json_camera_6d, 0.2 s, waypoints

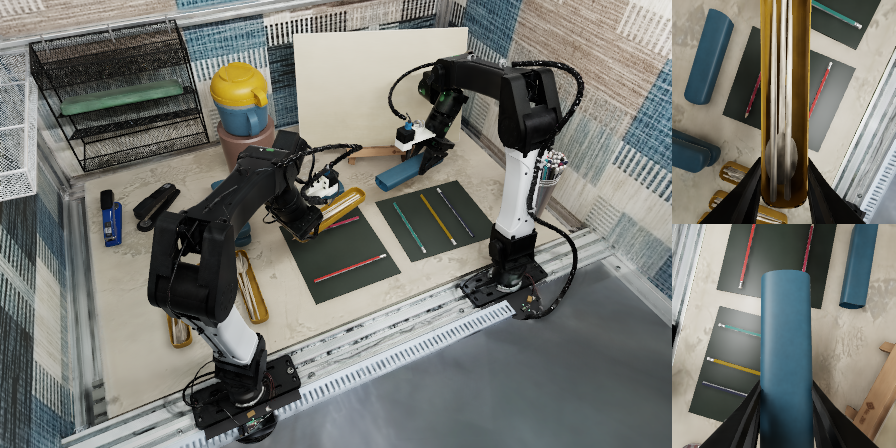R 196 -146 1110, -39 80 45, -58 -59 56, 45. L -63 10 946, 25 44 86, 70 53 -47, 41. Camera 851, 0 -67 -74
{"right": {"position": [0.196, -0.146, 1.110], "rotation": [-0.713, 0.046, -0.700, -0.584, -0.592, 0.556], "gripper": 0.045}, "left": {"position": [-0.063, 0.010, 0.946], "rotation": [0.666, -0.724, 0.179, 0.704, 0.531, -0.470], "gripper": 0.041}}

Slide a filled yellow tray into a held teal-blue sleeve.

{"right": {"position": [0.198, -0.144, 1.099], "rotation": [-0.701, 0.037, -0.712, -0.586, -0.600, 0.545], "gripper": 0.000}, "left": {"position": [-0.042, 0.002, 0.954], "rotation": [0.706, -0.698, 0.122, 0.646, 0.563, -0.516], "gripper": 0.000}}
